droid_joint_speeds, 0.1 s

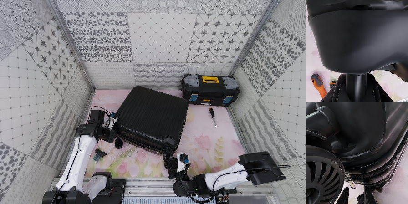R joints 98 76 16 21 67 57, 119 -45 102, 86 43 -27, 33 -88 -34, 22. L joints 0 61 56 -61 7 21, 238 288 160, 37 -13 -92, -36 -93 -2, 45. Camera -106 62 887, 62 -1 -78, -1 -100 1

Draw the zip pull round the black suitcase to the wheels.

[-0.10, 0.09, -0.06, 0.31, -0.10, -0.18, 0.78, 0.00, 0.01, 0.01, -0.01, 0.00, 0.00, 1.00]
